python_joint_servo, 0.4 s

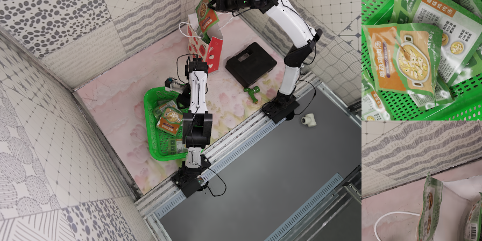R joints 18 109 132 -58 -1 39, 484 -143 382, 76 27 -59, -10 -85 -52, 4. L joints -39 106 93 -88 -21 -67, 274 162 150, 7 38 -92, 45 -84 -31, 43. Camera -15 389 1033, 24 -19 -95, -59 -81 1
right.servo_j([0.312, 1.898, 2.307, -1.019, -0.018, 0.675])
right.gripper.move(0.004)
left.servo_j([-0.680, 1.850, 1.628, -1.544, -0.369, -1.175])
left.gripper.move(0.043)

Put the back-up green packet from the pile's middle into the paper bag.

right.servo_j([0.264, 1.901, 2.117, -0.960, -0.096, 0.756])
right.gripper.move(0.000)
left.servo_j([-0.632, 1.874, 1.402, -1.300, -0.334, -1.100])
left.gripper.move(0.044)
